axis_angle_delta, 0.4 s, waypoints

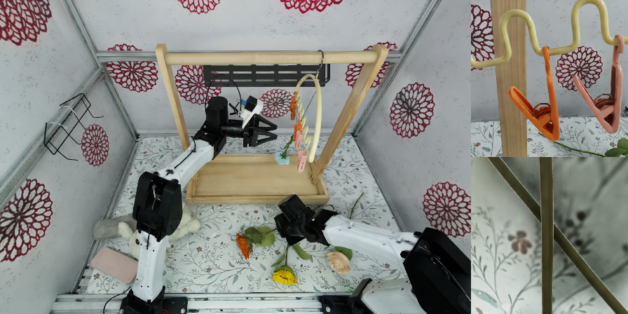R 244 -104 31, 33 26 -91, -84 -36 -41, 3. L 435 -63 330, -13 -99 0, -99 13 2, 42. Camera -59 59 798, 64 -1 -77, -1 -100 0

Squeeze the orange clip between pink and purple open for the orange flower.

right position: 0.0 -1.7 4.9; rotation: 0.63 0.00 -0.78 9.8; gripper: 0.0
left position: 0.0 0.0 0.0; rotation: 0.48 -0.84 0.24 0.1; gripper: 4.3
